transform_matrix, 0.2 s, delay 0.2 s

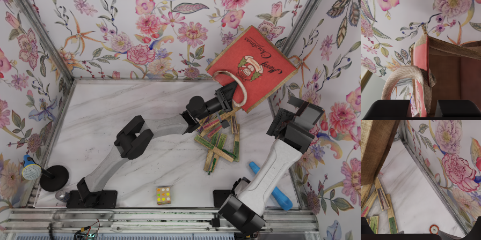R 171 -427 256, 62 -35 -70, -50 -87 0, 53. L 378 -277 311, 30 -88 36, 57 -14 -81, 6. Camera -198 -43 932, 54 -2 -84, -1 -100 2
right matrix: 0.611 -0.497 0.616 0.171 -0.350 -0.868 -0.353 -0.427 0.710 0.000 -0.704 0.256; gripper: 0.053
left matrix: -0.764 0.568 0.305 0.378 -0.453 -0.136 -0.881 -0.277 -0.459 -0.812 0.361 0.311; gripper: 0.006

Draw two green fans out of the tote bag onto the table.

right matrix: 0.612 -0.496 0.616 0.171 -0.350 -0.868 -0.352 -0.427 0.710 0.000 -0.705 0.256
left matrix: -0.746 0.569 0.346 0.382 -0.511 -0.156 -0.845 -0.283 -0.427 -0.807 0.407 0.273; gripper: 0.000
